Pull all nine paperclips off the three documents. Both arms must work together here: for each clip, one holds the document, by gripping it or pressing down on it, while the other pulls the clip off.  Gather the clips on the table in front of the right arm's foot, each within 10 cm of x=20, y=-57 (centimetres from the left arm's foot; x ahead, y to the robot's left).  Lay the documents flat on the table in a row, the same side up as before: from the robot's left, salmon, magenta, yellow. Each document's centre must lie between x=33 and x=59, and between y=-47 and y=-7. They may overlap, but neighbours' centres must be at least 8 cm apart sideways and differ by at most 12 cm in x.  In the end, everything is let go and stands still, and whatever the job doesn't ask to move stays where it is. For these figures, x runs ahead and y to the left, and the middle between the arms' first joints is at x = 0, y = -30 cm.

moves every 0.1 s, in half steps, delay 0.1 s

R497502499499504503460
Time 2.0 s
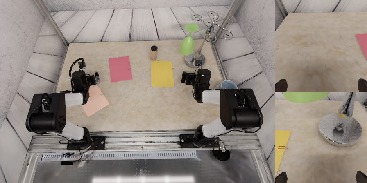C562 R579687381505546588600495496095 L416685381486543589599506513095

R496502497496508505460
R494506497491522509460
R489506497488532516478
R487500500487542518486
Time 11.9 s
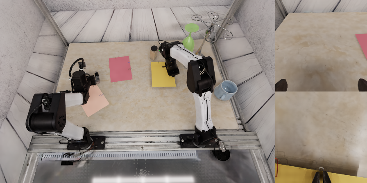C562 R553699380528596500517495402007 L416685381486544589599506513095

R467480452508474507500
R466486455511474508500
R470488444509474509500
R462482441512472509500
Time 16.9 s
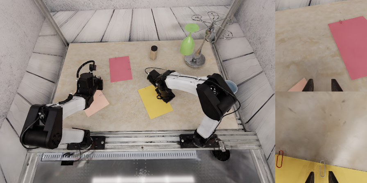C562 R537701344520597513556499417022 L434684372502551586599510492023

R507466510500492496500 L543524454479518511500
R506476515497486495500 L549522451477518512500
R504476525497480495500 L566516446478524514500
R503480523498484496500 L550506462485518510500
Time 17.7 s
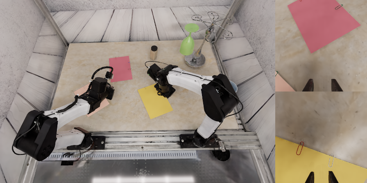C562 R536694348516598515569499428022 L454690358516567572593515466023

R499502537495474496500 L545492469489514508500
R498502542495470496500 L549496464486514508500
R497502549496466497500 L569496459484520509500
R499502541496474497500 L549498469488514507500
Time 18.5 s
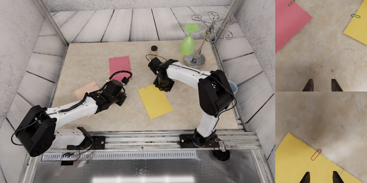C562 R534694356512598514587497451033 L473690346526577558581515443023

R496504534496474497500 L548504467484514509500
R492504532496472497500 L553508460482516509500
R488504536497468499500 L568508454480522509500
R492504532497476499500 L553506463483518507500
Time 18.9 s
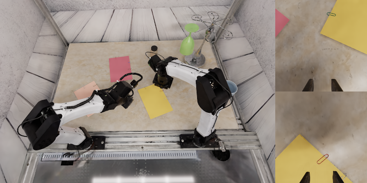C562 R532694360509599514593497464033 L483691341528582549574515434023

R487504523496474497500 L548506463481516508500
R482504517496472497500 L554508457481518510500
R474504514495468498500 L571508450479524511500
R482506509495476498500 L552506458483518507500
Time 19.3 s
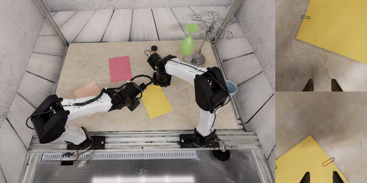C562 R530694362506599514597497477033 L493692336530587540565512425023

R475506504495474498500 L548508458481518508500
R470506500495470498500 L551510455481520510500
R463506499495466498500 L566510451479524511500
R471506502496474497500 L551508456482520509500
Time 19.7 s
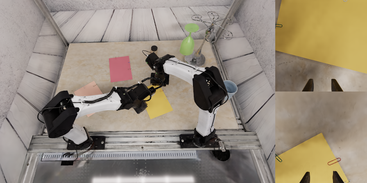C562 R526694362503599513600498491033 L503693330531590530557508418023

R467506502494468497500 L545516457482520509500
R462506500494462497500 L546526455482520512500
R465506503495468498500 L539526463485518510500
R460508497493462499500 L528536467489514508500
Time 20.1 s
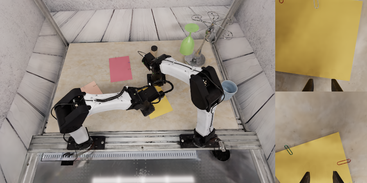C562 R520694361501599512600498507033 L512695325531593520548503413023

R457508496492456498500 L511544478490510507500
R444518505492456498500 L505548488494506506500
R437530509492460498500 L503550494496504505500
R446536513494474497500 L497544495
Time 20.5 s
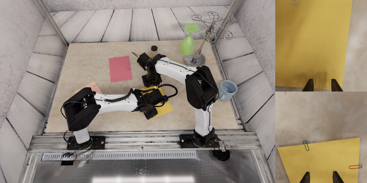C562 R513694361498600509596500527033 L515701322529594515545501411023

R458538516495484496500 L492542493497504504500
R478526514496494497500 L483542489496504509500
R491516512 L479542486493504513500
R498508508 L478538485493504513500
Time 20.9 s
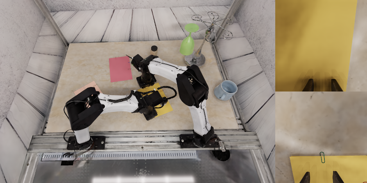C562 R507699362497600507593500536033 L515704322529594515544501410023

R498508508 L473544483492504515500
R499508510 L467548481492504518500
R499508510 L462552480490502519500
R499508510 L459556479489502522500
R499508510 L458556477489502522500
R499508510 L454560475488504525500
R499508507 L450564475486502525500
R502506504 L447566474487502527500
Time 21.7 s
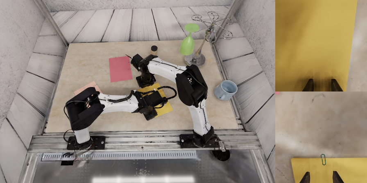C562 R506699363497600507593500536033 L515705322529594515544501410023

R504504500 L449566473487504527500
L449566473487504527500
L449566473487502527500
L449566473487502527500
L449566473487502527500
L449566473487502527500
L447566474487502527500
L449566473487502527500
R504510500500488500500 L449566473487502527500
R507520501500474500500 L449566473487502527500
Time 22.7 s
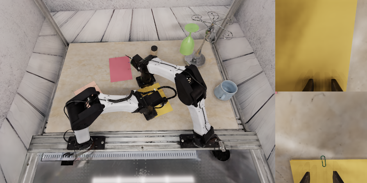C562 R506700363498600506593500537033 L515705322529594515544501410023

R508528498500472500500 L449566473487502527500
R508532498500478500500 L449566473487502527500
R505530502501484502500 L449566473487502527500
R503520505503490501500 L449566473487502527500
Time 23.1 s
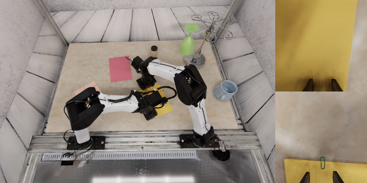C562 R507703362499600505588499547033 L515705322529594515544501410023

R502520504501494502500 L449566473487502527500
R502524504 L449566473487502527500
R503530501 L449566473487502527500
R504530500 L449566473487502527500
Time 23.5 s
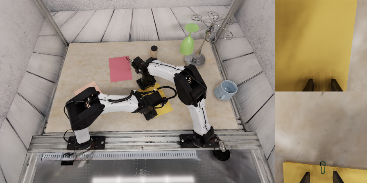C562 R507704362498600506587499550033 L515705322529594515544501410023

R504526500 L449566473487502527500
R504518500 L449566473487502527500
R504518500 L449566473487502527500
R504518500 L447566474487502527500
R504518500 L449566473487502527500
R504518500 L449566473487502527500
R504518500 L449566473487502527500
R504516500 L447566474487502527500
R504516500500500500473 L449566473487502527500
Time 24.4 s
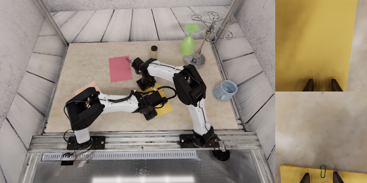C562 R507705362498600506587499550033 L515705322529594515544501410023

R504516500500500500473 L449566473487502527500
R506518499500500500486 L449566473487502527500
R502518495 L447566474487502527500
R503518494 L447566474487502527500
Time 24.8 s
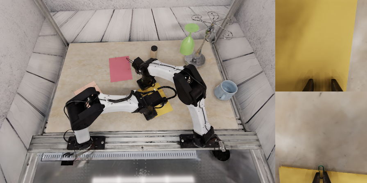C562 R507705363498600507587499550007 L515705322529594515544501410023

R503518494 L449566473487502527500
R503512496 L449566473487502527500
R503506496 L449566473487502527500
R498498501 L447566474487502527500
R496488505 L447566474487502527500
R491484514501500502500 L447566474487502527500
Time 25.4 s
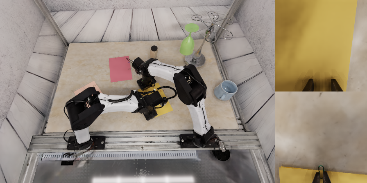C562 R507705363498600507587499550006 L515705322529594515544501410023

R485482522505500504500 L449566473487502527500
R480480531507500505500 L449566473487502527500
R476478540511500508500 L447566474487502527500
R471474547513502511500 L449566473487502527500
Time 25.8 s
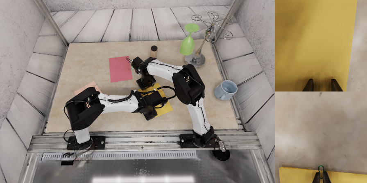C562 R507705363500600504587498550007 L515705322529594515544501410023

R464472556517502514500 L449566473487502527500
R461468562517502516500 L447566474487502527500
R456466569520500516500 L449566473487502527500
R455458572520500516500 L449566473487502527500
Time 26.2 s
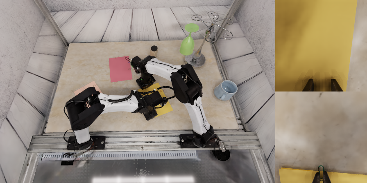C562 R507705363502600500587499550007 L515705322529594515544501410023

R452450576522500515500 L449566473487502527500
R464438567521500514500 L449566473486502525500
R479430554518502513500 L448566471486502525500
R528452501 L448566471486502525500
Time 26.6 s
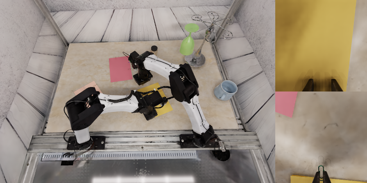C562 R501700371496600506587501550007 L515705322529594516544501410023

R566472462497500495500 L449566473486502525500
R570472453 L448566471486502525500
R563460461 L448566471485502526500
R560458468510498506500 L448566471485502526500
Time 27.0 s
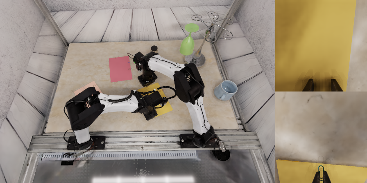C562 R510700365500600501587500549007 L515705322529594516544501410023

R566466462510498506500 L448566471486502525500
R547470477510500506500 L448566471486504525500
R545474478510500506500 L448566471485504526500
R548476476513498507500 L448566471485502526500
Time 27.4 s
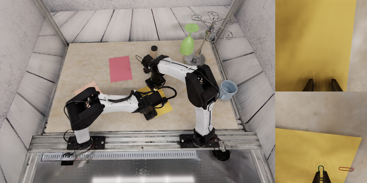C562 R521698358500600501587500549007 L515705322529594516544501410023

R563480461510498506500 L448566471486504525500
R549476473509498504500 L450566470486504525500
R545476478510498506500 L448566471485504526500
R548480474510498506500 L448566471485504526500
